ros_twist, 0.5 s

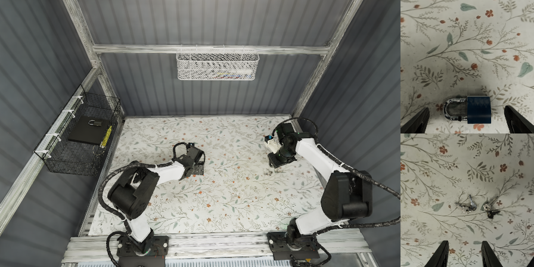R 309 -290 119, 19 -1 -98, 32 -94 7, 39. L 347 112 48, 57 -7 -82, -11 -99 1, 92. Camera -151 86 890, 65 -2 -76, -3 -100 1

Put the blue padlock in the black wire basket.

right_twist: {linear: {x: 0.000, y: 0.000, z: 0.000}, angular: {x: 0.00, y: 0.00, z: 0.00}}
right_gripper: {position: 0.039}
left_twist: {linear: {x: -0.001, y: -0.001, z: -0.033}, angular: {x: -0.02, y: 0.00, z: -0.01}}
left_gripper: {position: 0.094}
